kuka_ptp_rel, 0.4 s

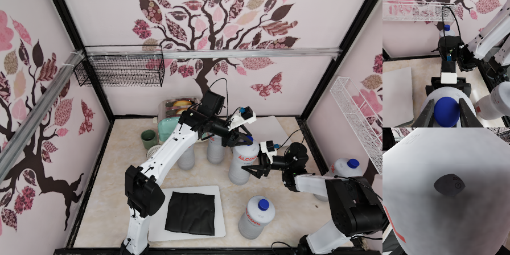R joints 5 92 35 55 -75 -1, 312 -110 219, 16 99 -1, 99 -16 -3, 77. L joints -36 115 122 -49 53 33, 317 -103 343, -11 -90 -42, -99 11 3, 30. Camera -128 87 918, 66 1 -75, -1 -100 -2

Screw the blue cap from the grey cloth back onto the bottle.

R: PTP_REL {A1 0.15, A2 0.03, A3 -0.16, A4 0.54, A5 0.06, A6 0.31}
R: GRIP(36.6)
L: PTP_REL {A1 -0.30, A2 0.37, A3 0.61, A4 -0.28, A5 0.25, A6 -0.16}
L: GRIP(54.5)
